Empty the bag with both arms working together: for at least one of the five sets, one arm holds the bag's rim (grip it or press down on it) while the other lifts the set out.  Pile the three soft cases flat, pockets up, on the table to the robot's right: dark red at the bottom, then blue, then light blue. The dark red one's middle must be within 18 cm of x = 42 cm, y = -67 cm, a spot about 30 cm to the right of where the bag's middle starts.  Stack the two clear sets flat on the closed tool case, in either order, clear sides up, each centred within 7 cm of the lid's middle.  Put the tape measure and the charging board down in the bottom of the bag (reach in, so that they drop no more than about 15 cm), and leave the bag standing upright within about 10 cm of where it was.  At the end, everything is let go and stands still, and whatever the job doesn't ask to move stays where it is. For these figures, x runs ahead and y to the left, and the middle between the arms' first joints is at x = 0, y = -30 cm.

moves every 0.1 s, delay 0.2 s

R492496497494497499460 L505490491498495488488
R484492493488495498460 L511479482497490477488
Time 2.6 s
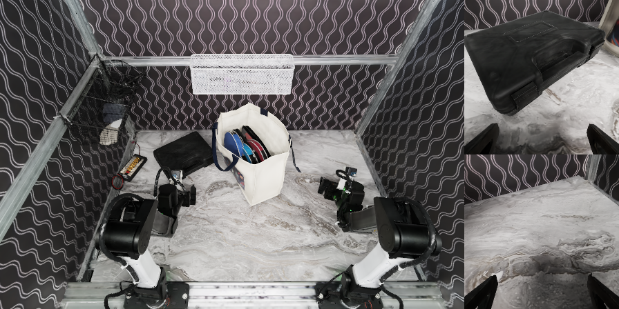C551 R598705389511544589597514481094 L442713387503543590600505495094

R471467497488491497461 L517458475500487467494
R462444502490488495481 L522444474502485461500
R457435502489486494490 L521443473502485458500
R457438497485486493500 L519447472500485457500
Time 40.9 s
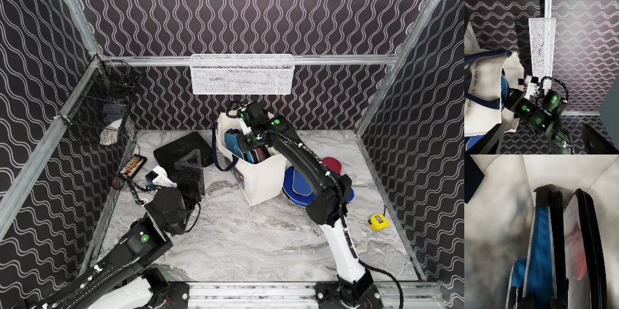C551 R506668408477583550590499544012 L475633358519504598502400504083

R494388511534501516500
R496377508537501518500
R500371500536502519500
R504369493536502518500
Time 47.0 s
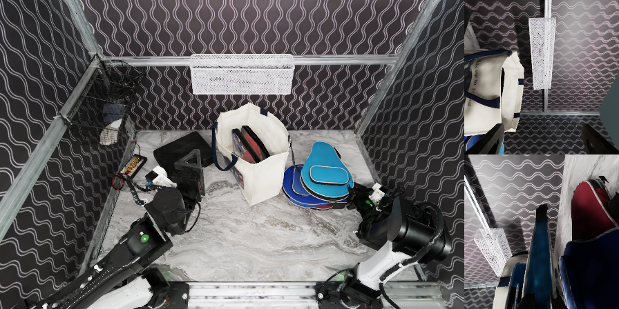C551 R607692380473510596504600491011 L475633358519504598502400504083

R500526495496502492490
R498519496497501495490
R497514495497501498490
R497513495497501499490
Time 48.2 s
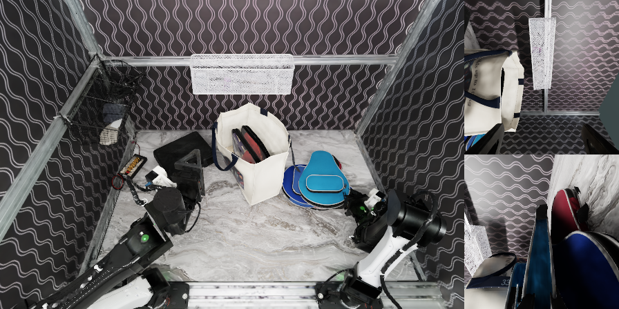C551 R607701379478516596517598488011 L475633358519504598502400504083

hold
R500499500500500500539
R500499500500500500539
R500504487495499500528
R501509474490498501500
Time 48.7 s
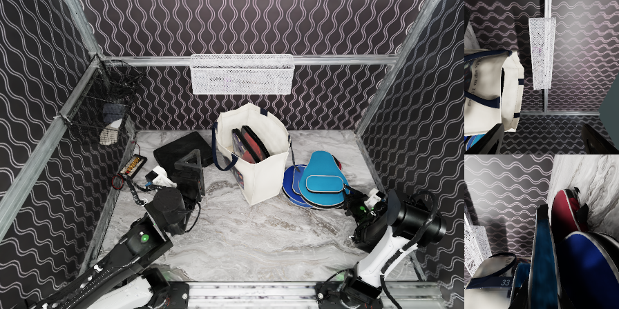C551 R607701379478516596517598488035 L475633358519504598502400504083

R503510463486498501500
R504511458484498501500
R491502474485495494500
R478495488485492489500
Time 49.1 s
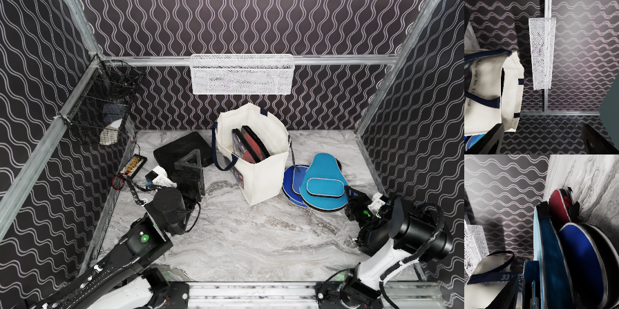C551 R609699372479521596519597483050 L475633358519504598502400504083

R461479507487487480500
R454468518488485474500
R449461522487485469488
R450462520485486466488
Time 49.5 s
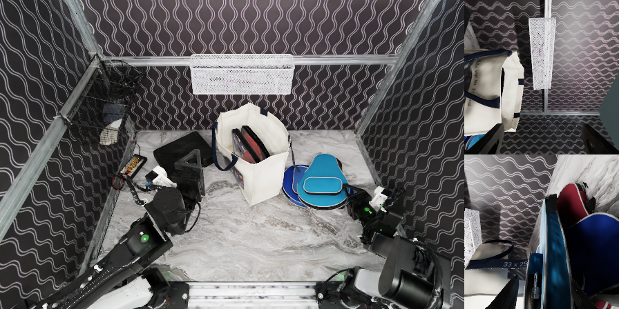C551 R601688372474527593537591483050 L475633358519504598502400504083

R451464518482487462493
R453466517482488459500
R453471516481487457500
R454478514481487456500
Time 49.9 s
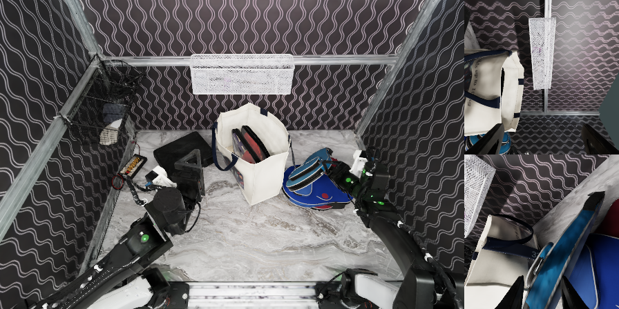C551 R578664384466538586569573495038 L475633358519504598502400504083

R456488511480487456500
R458494508481486456500
R459506506481485458500
R460515505481483459500
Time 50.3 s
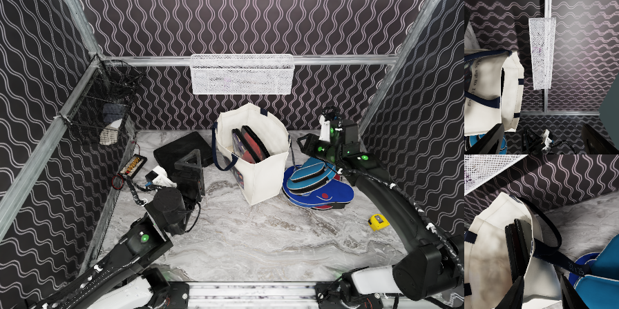C551 R554648395469557576591541507038 L475633358519504598502400504083

R457535503479482461500
R455550502477480463500
R459565498477482468500
R465571495478484473500
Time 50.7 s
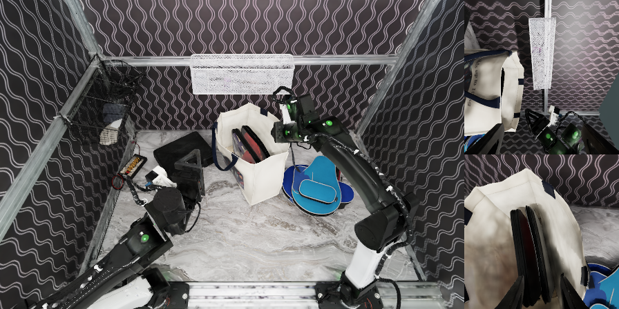C551 R531648403477573564597509524038 L475633358519504598502400504083

R480563489481488479500
R488547489486492485500
R501527488490496490500
R507511490494499493500
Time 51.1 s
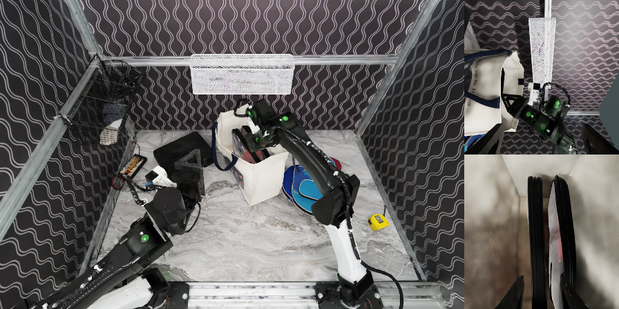C551 R514668406485587547591494541038 L475633358519504598502400504083

R509504492496500495500
R509504494496501496500
R508506493495501496500
R508506493495501496500
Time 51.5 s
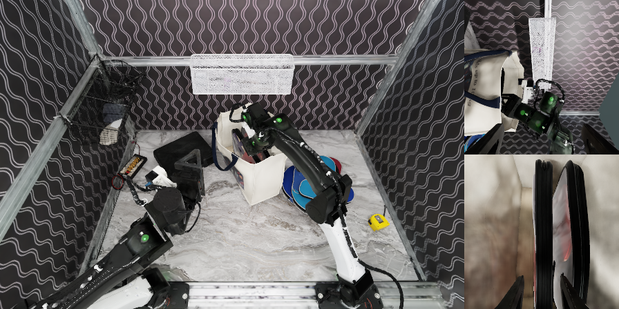C551 R513671405487589544589491544038 L475633358519504598502400504083

R508508494496501496500
R507508495496501497500
R504506497497501498500
R502502499
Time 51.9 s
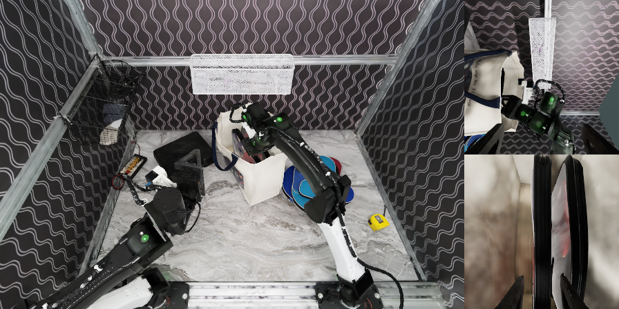C551 R514672403489590542589490544038 L475633358519504598502400504083

hold
hold
R500499502
R500499502
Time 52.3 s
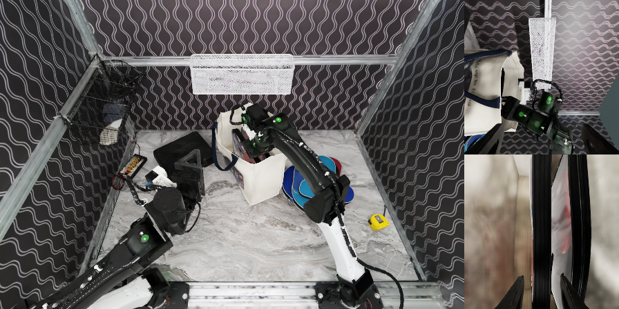C551 R514673402491591540589490544038 L475633358519504598502400504083

R500499502
R499498501
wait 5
R498514504497500505500
R495526509494499509500
R495534509493499508500
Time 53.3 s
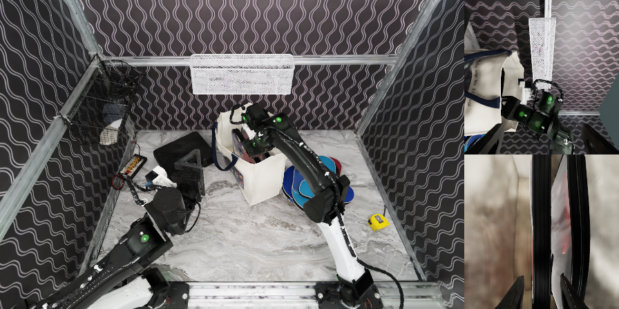C551 R514673403491591540589490544038 L475633358519504598502400504083

R496525510497500507500
R494522509498500504500
R493523505498499503500
R493514503499499502500
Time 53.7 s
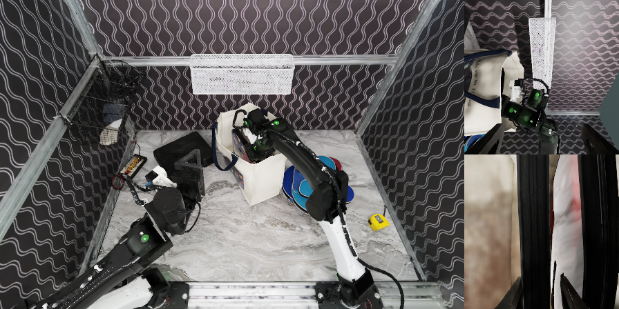C551 R516685405489594533590496543038 L475633358519504598502400504083

R495509501
R495504500
R496502500
R496502500499499502494
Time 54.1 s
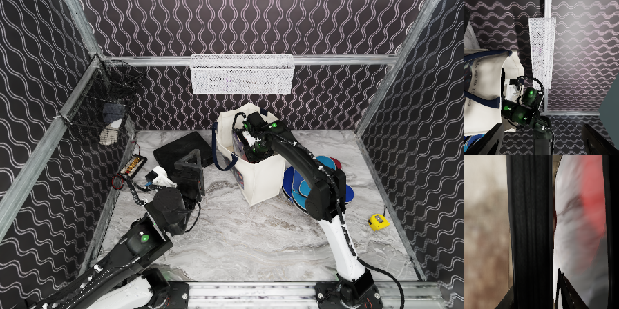C551 R515689406488594532590496543038 L475633358519504598502400504083

R496502500499499502494
R497502500500499502488
R498500500500499502488
R499499500500499501488
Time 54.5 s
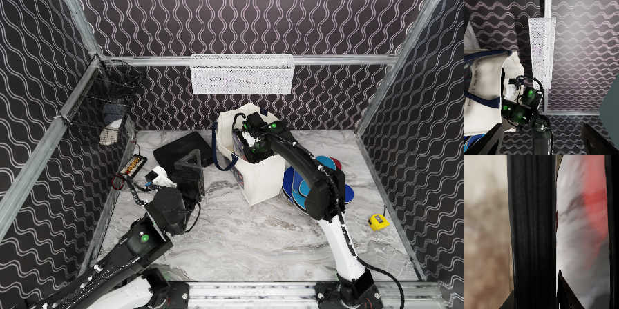C551 R515689406488594532590497543031 L475633358519504598502400504083

R500498499500500500488
R500498499500500500489
R501498499500500500491
R501484498498500507492
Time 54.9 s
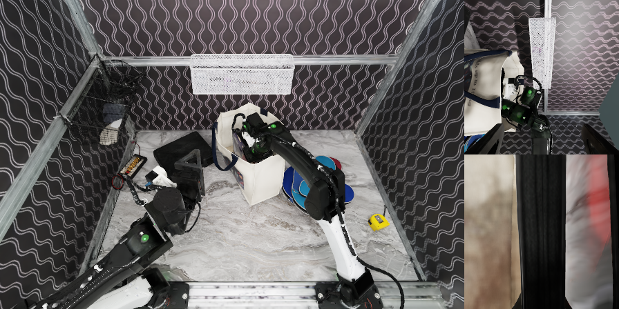C551 R514690407486594531590498544016 L475633358519504598502400504083

R501469496496500514495
R501453497496501520495
R502440500498503524504
R503432504502506525500
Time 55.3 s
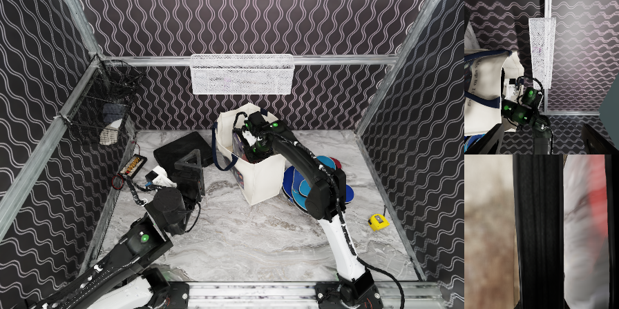C551 R514688406482594528590505543015 L475633358519504598502400504082

R503430504503507526500
R505428500503509525500
R507420498505510525500
R509413496507510525500
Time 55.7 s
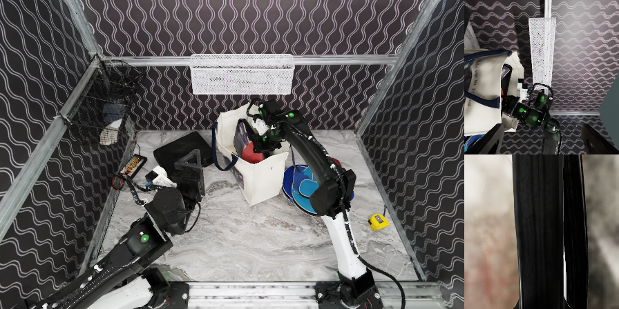C551 R518677408466591526590524535015 L475633358519504598502400504082

R511408493509510525500
R515398491511510527500
R517391489513510529500
R519385487513509533500
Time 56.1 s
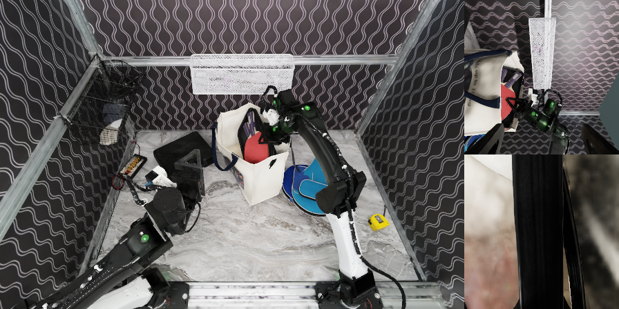C551 R523664409455584529589540523015 L475633358519504598502400504082

R520381487514509536500
R515380489515509539500
R509379494517510541500
R481403492512507540500
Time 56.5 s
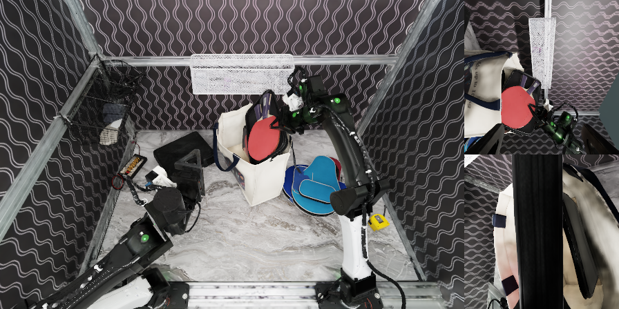C551 R533642408441571539579560511015 L475633358519504598502400504082

R457426488508504540500
R438447484506501539500
R429454482508500539500
R431451484513503539500
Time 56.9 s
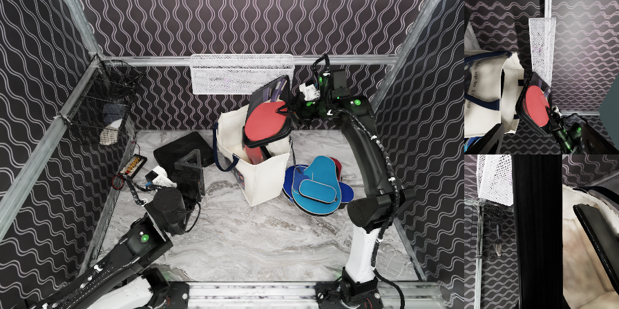C551 R533629407429552548558581497015 L475633358519504598502400504082

R437443487517506540500
R444440488521509540500
R447438489522510540500
R456442489522509535500
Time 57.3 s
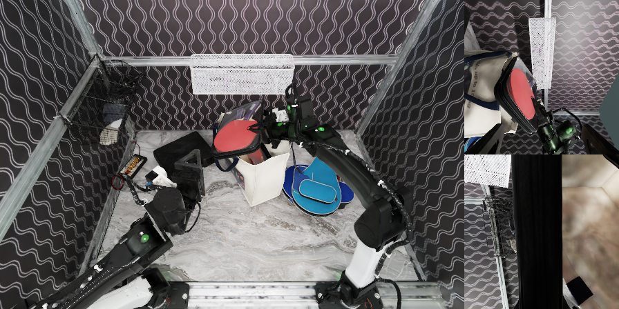C551 R510642400420541544537591484015 L475633358519504598502400504082

R461448488519505530500
R476445489518502523500
R486441493518501519500
R492439495518499516500
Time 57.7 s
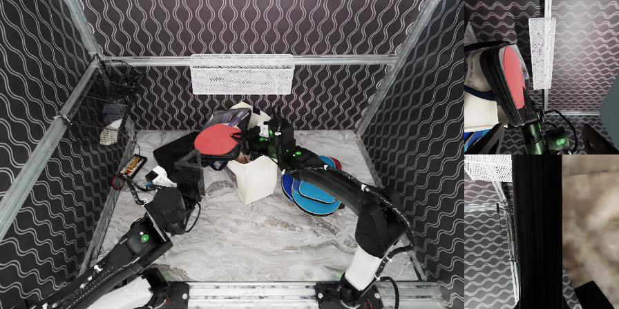C551 R498647397419525553519597484015 L475633358519504598502400504082

R492440495518498515500
R491442493519497514500
R491442492519497514500
R492444492518497513500
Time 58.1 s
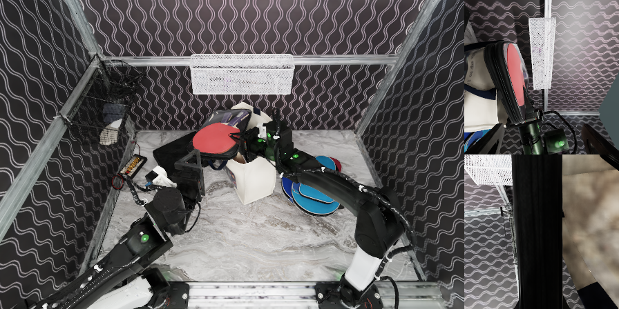C551 R497646397420522556515597483015 L475633358519504598502400504082

R495451494516497511500
R503460500512500509500
R508466504510503507500
R508471504508503506500
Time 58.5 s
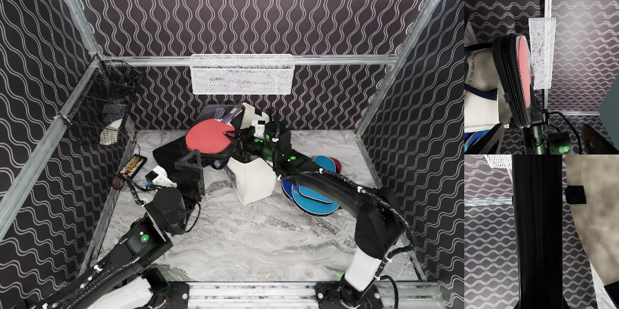C551 R493640394416513553509599491015 L475633358519504598502400504082

R507477503506503504500
R506481502505502503500
R505487502503502502500
R504494502
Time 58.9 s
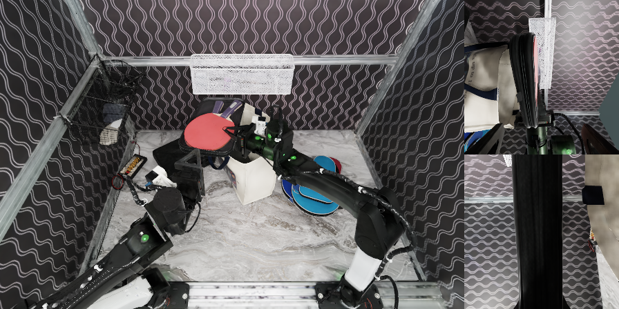C551 R493635394415506553505600497015 L475633358519504598502400504082

R502501502
R500506501
R499508501
R499507501
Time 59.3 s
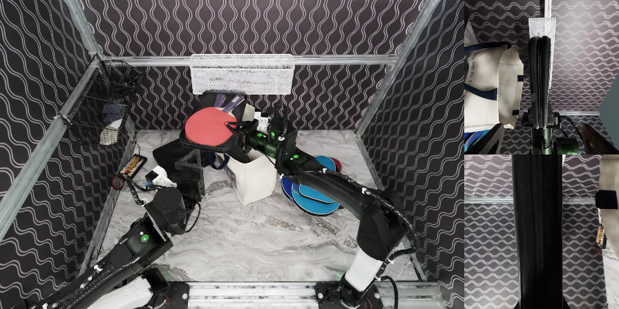C551 R494630394416502554502600501015 L475633358519504598502400504082

R499507501
R499507500
R499507500
R499507500
R499507500
R499506500
R499506500
R499505500
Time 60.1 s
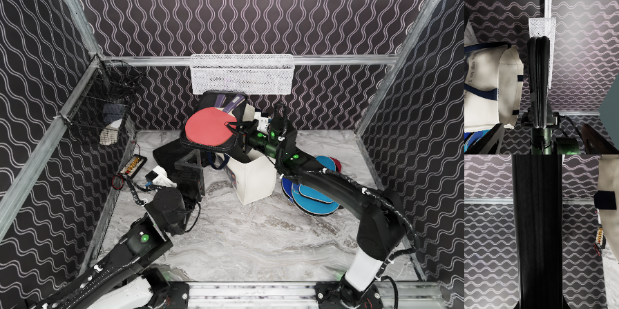C551 R494631395416502555503600500015 L475633358519504598502400504082

R499504500
R499504501
R499503501 L507496517502501499500
R499503501 L514492534503503498500
R499503501 L516491549503502499500
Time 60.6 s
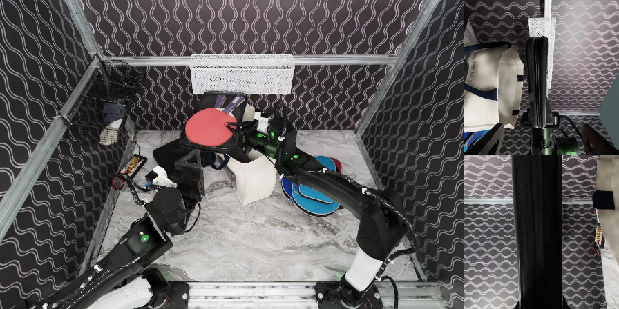C551 R494631395416503555503600500015 L475633358519504598502400503082

R499503501 L520491554502503500500
R499503501 L516486545504503499478
R499503501 L512482536505503498478
R500503501 L507478520506503497468
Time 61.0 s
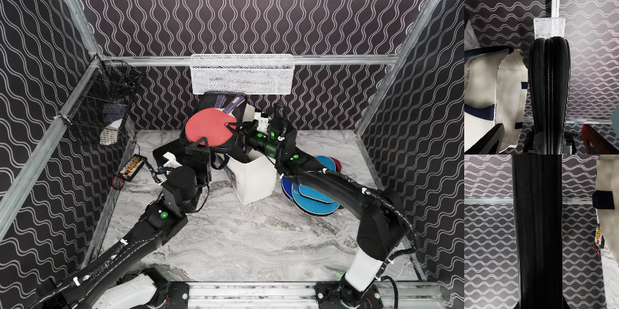C551 R494631395416503555503600500015 L479638374517509598505400508077

R500503501 L505480509506502497479
R499503500 L503485502505502498460
R499503500 L501487502504501499460
R499503500 L501489502503501499473
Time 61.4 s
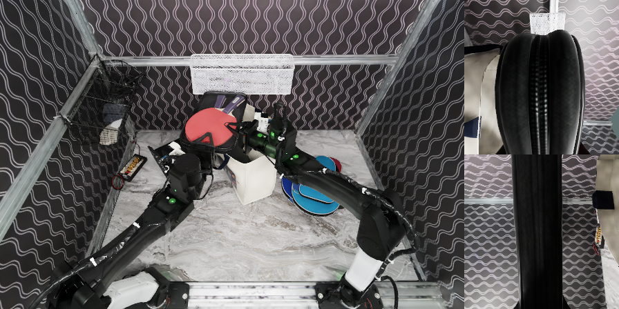C551 R494631395416503555503600500015 L481636381518507598504400506034

R500503501 L501488501503501499486
R500503500 L501488501503501499486
R499504500 L501489501503501499486
R499504500 L501490500503501499490
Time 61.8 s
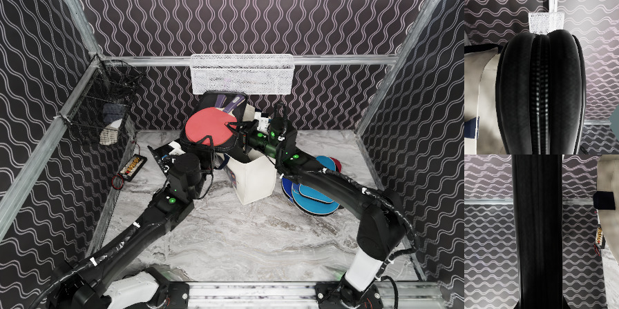C551 R494631395416502555503600500015 L481635381519506598504400506015

R499505500 L500491500503500499490
R500506501 L500492499
R499506500 L500493499
R500506500 L500493499
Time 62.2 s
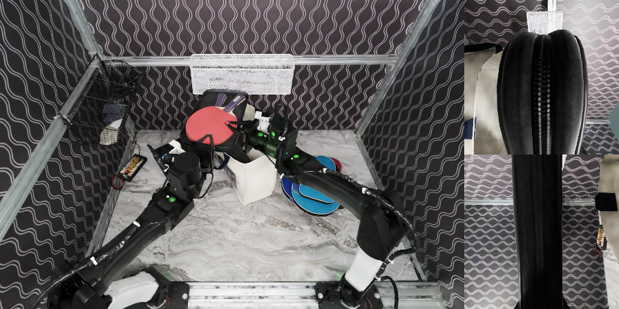C551 R495630395417501555502600501015 L481635381519506598504400505015

R499507500 L500493499
R500507501 L500494499
R500507501 L500494499
R500507501 L499494500
R499507500 L499495500
R499507500 L499495500
R499507500 L499495500
R500507501 L499495500
R500507501 L499495500
R500507500 L500495500
R499506500 L500496499
R499506500 L500496499
R500506500 L499496500
R500506501 L499496500
R500506501 L499496500
R499506500 L500496499
R499506500499500498535 L500496499
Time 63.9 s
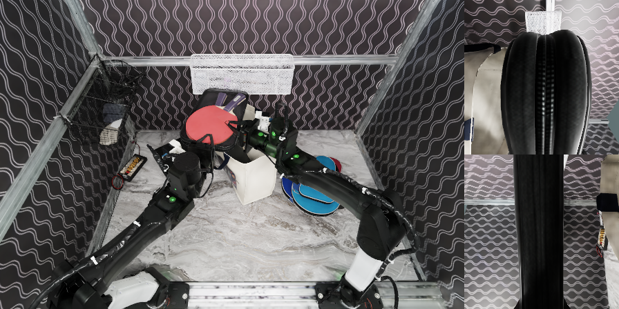C551 R495630395417500555501600501015 L481634382519505598504400504014

R499506500499500498535 L499496499
R500502501499500500522 L499497500
R500495501499500503500
R500494501499500504500 L500500499499501497490
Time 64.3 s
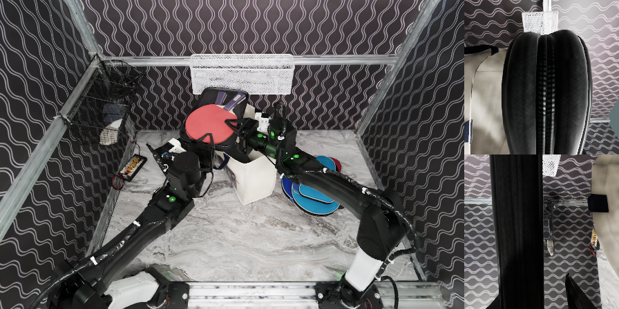C551 R495632395417505555506600501049 L481633382519504598506400503014

R499494500499500504500 L500500499499501497490
R513494489500499504520 L492500501499501497490
R528494478500499503520 L484499503500502497490
R538506475502498491511 L473502505500499494490
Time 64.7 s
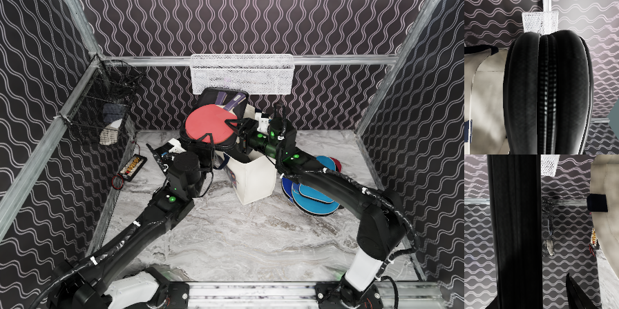C551 R495633395417505555506600500054 L481633382519504598505400503014

R543511477503497480500 L463502505502494489490
R535518496507497466500 L449514506503487483490
R526529510509496456500 L444529508502485479490
R519530519511494450468 L441549512499483479490
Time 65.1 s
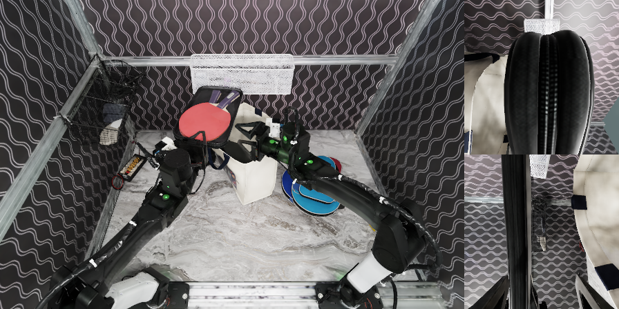C551 R505636390418513555516599499070 L474633384517502598499400502014

R518532524511492447468 L441560515498482480490
R521540526510492444483 L445566517497482485490
R525544526510492443500 L449570520497482490490
R529545525510490442500 L460575521495483499490
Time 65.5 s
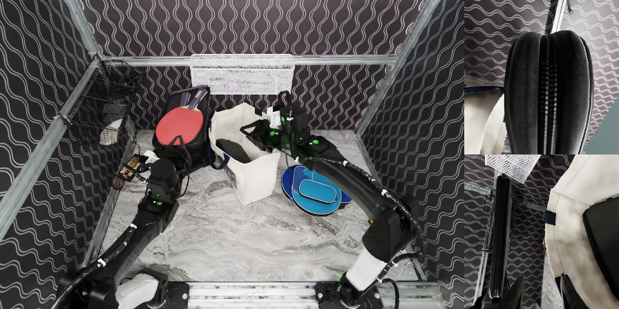C551 R508640397427542554555582511038 L455643389498498600479402498014

R532543525511489442500 L469578522494484507490
R532539526511487446500 L488580522492488513490
R532538527510486449500 L502580522491490518490
R527532523507488459500 L517568519493494517490
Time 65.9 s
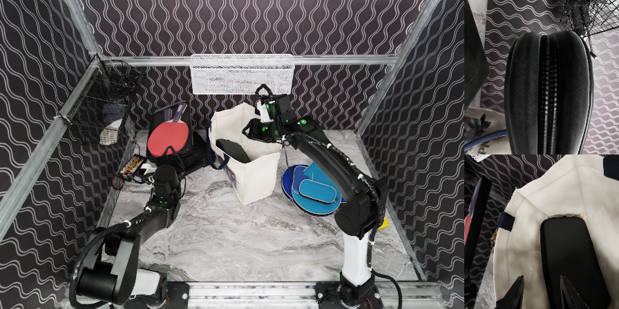C551 R510651408451568554587542526038 L443667398481505598478402501014

R524526521505491468500 L528555517495498516490
R519515511503494479500 L521537511499499511490
R514505505503497488500 L509526505501498506490
R510498501502499493500 L496526498500497504490
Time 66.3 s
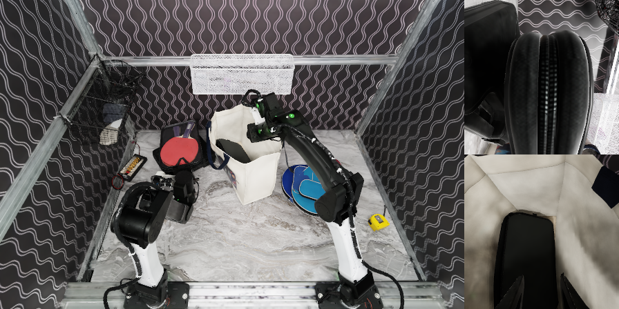C551 R514663415472579554592506539038 L450692406477513596494401511014

R507495501502500496500 L491533495497496504490
R505493501502500498500 L492529495495497504490
R504493502 L493524494495497504490
R503495502 L493507497486498501533
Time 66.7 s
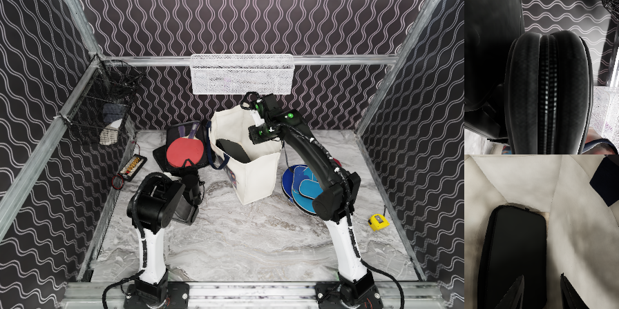C551 R516665415476581554591500541038 L452697407477508597496400508014

R503495502 L492497499478498499533
R502497501 L492499499468498497537
L491515495459499497513
L495550482450501498508
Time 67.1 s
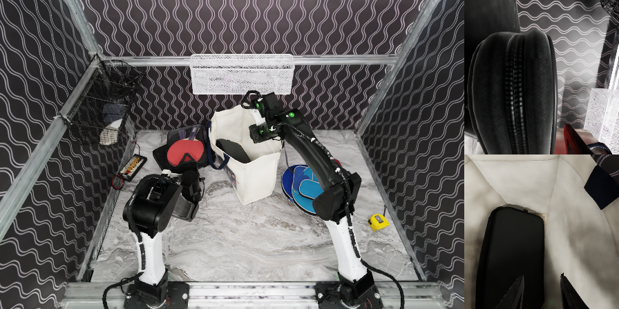C551 R517663416477580555591498541038 L452689410476509597492401507049

L498578468444502500500
L500582451450502502500
L501570438460501503500
L501559430468501506500
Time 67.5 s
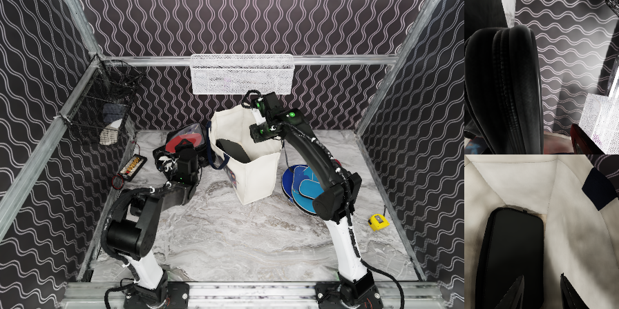C551 R517663416477580555591498541038 L453681412479528594486404526060

L502559425469501509500
L500543438467508519500
L499530450463516528500
L499511467463524537500
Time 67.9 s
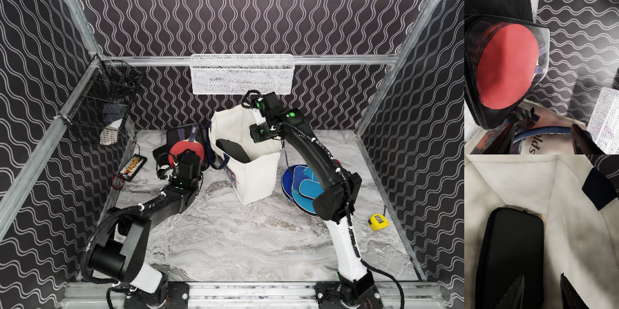C551 R517663416477580555591498541038 L458681399484539591485408537060

L504495479464530541500
L505496487465533544476
L504506490464535546476
L505523494463535548487
